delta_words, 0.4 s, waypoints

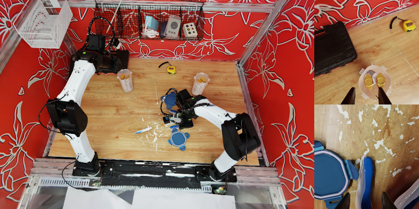R 132 869 351, -20 98 -3, -17 0 99, 44. L -205 677 618, 29 76 58, 90 0 -44, 29. Camera 908, 1 88 48, 100 -1 0

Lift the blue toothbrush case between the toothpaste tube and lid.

R right 1 down 23 near 3 cw 1 close 1 L right 0 close 1
